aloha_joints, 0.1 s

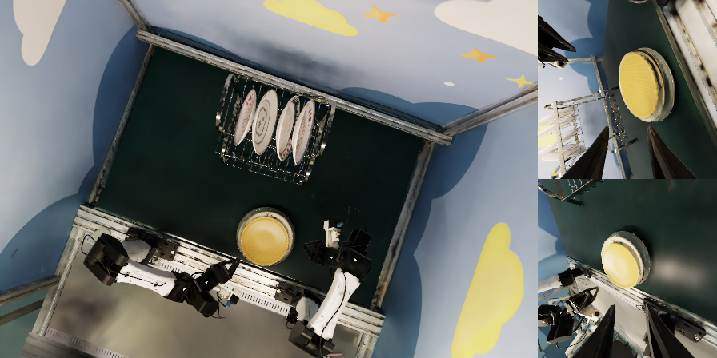R joints -10 80 72 -92 -34 -16, 205 -249 206, -3 57 -82, 3 -82 -57, 40. L joints -103 80 39 -11 -53 45, 63 -24 139, 70 -54 -47, -36 30 -88, 50. Camera 292 -72 1457, 7 3 -100, 34 -94 0
[-1.796, 1.393, 0.684, -0.193, -0.930, 0.792, 0.52, -0.173, 1.401, 1.264, -1.598, -0.585, -0.285, 0.42]

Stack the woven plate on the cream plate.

[-1.816, 1.365, 0.728, -0.348, -0.960, 0.736, 0.53, -0.173, 1.401, 1.264, -1.598, -0.585, -0.285, 0.42]
